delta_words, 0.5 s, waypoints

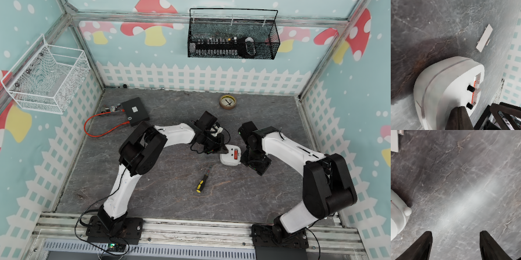R 263 805 365, 16 99 2, 74 -11 -67, 50. L 155 825 455, 75 66 -9, 65 -75 -7, 3. Camera 875, 2 82 57, 100 -2 0

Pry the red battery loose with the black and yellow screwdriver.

R left 51 up 8 near 23 tipaway 9 ccw 4 tipright 7 close 1 L left 12 down 26 near 9 tipnear 2 ccw 1 tipleft 4 open 1
